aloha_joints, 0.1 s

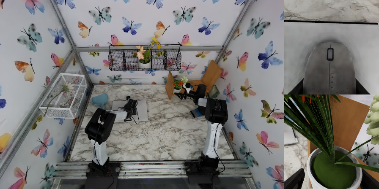R joints -10 137 87 33 -66 -25, 571 -251 121, 54 83 -11, 84 -52 17, 88. L joints -24 110 58 -3 -16 -23, 426 164 31, 62 3 -78, 5 -100 0, 62. Camera -119 65 884, 64 -1 -77, -1 -100 0
[-0.418, 1.916, 1.018, -0.050, -0.278, -0.398, 0.66, -0.174, 2.390, 1.527, 0.584, -1.160, -0.429, 0.95]

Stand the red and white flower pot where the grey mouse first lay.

[-0.418, 1.916, 1.008, -0.048, -0.274, -0.400, 0.95, -0.169, 2.399, 1.556, 0.585, -1.165, -0.425, 0.83]
